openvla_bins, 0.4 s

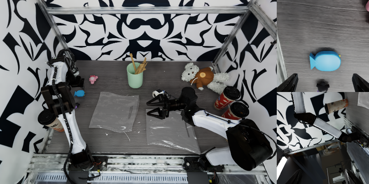R 52 79 682, -99 14 -8, 6 75 66, 65. L -411 -25 955, -1 53 85, 100 -6 4, 83. Camera 854, 0 -54 -84

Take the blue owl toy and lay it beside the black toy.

128 128 128 128 128 128 189 128 128 128 127 128 128 238
